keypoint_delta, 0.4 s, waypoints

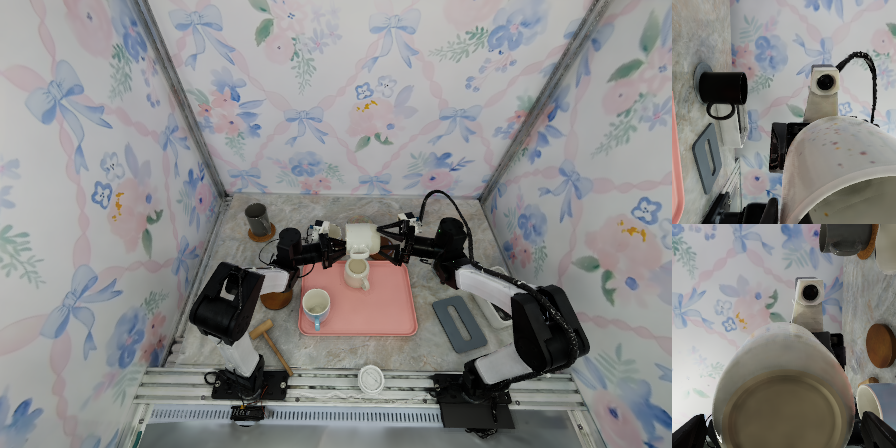R 135 646 462, -97 6 23, 6 100 -2, 92. L 49 691 469, 97 2 23, 1 -100 3, 8. Camera 902, 1 78 63, 100 -1 0

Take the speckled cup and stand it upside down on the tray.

R488500503501496501502505500 L499500501500508500500492500
